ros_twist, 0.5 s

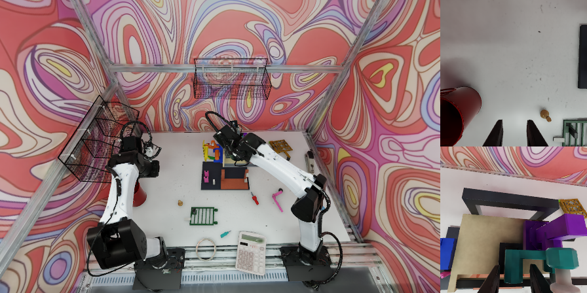R 390 -28 268, 71 -13 -69, 0 -98 18, 29. L 309 347 201, 41 -5 -91, 0 -100 5, 22. Camera -123 65 890, 64 -2 -77, -2 -100 1

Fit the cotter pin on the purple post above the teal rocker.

right_twist: {linear: {x: -0.044, y: 0.010, z: 0.043}, angular: {x: 0.00, y: 0.02, z: 0.00}}
right_gripper: {position: 0.029}
left_twist: {linear: {x: 0.000, y: 0.000, z: 0.000}, angular: {x: 0.00, y: 0.00, z: 0.00}}
left_gripper: {position: 0.023}
